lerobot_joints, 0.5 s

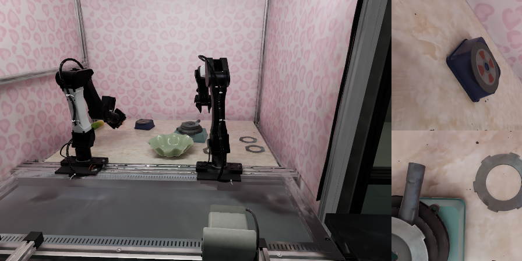R joints 16 102 88 -54 9 17, 411 -218 163, 40 -5 -92, -7 -100 2, 42. L joints -7 83 21 38 -1 -56, 375 259 100, 90 -10 -43, 29 -59 75, 33. Camera -998 -292 536, 94 8 -33, 9 -100 0
{"right_j1.pos": 15.7, "right_j2.pos": 101.9, "right_j3.pos": 88.3, "right_j4.pos": -53.9, "right_j5.pos": 9.0, "right_j6.pos": 17.4, "right_grip.pos": 45, "left_j1.pos": -7.3, "left_j2.pos": 83.5, "left_j3.pos": 20.7, "left_j4.pos": 38.4, "left_j5.pos": -0.9, "left_j6.pos": -56.3, "left_grip.pos": 35}

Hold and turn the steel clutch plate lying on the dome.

{"right_j1.pos": 18.0, "right_j2.pos": 119.0, "right_j3.pos": 113.8, "right_j4.pos": -82.6, "right_j5.pos": 1.6, "right_j6.pos": 21.7, "right_grip.pos": 45, "left_j1.pos": -10.4, "left_j2.pos": 84.7, "left_j3.pos": 22.1, "left_j4.pos": 40.9, "left_j5.pos": -0.5, "left_j6.pos": -77.1, "left_grip.pos": 34}
